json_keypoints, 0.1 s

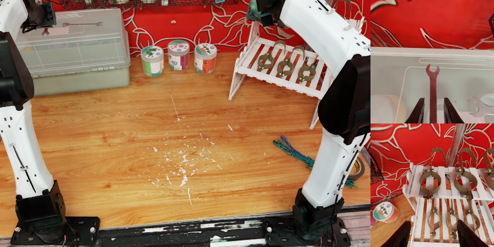R 471 -243 327, 78 -38 -51, -43 -90 1, 61. L 572 436 241, 75 18 -64, 23 -97 -1, 25. Camera -254 -4 708, 65 -1 -76, 0 -100 1
{"right": {"points": [377.5, -197.6, 387.7, 487.9, -206.3, 326.4, 453.2, -279.2, 327.4]}, "left": {"points": [482.1, 414.6, 317.7, 577.0, 414.3, 240.9, 566.8, 458.1, 241.3]}}

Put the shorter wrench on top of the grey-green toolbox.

{"right": {"points": [377.3, -197.7, 387.6, 487.4, -206.7, 326.2, 453.2, -278.8, 327.2]}, "left": {"points": [482.4, 414.8, 319.0, 577.9, 414.3, 242.8, 567.5, 458.7, 243.1]}}
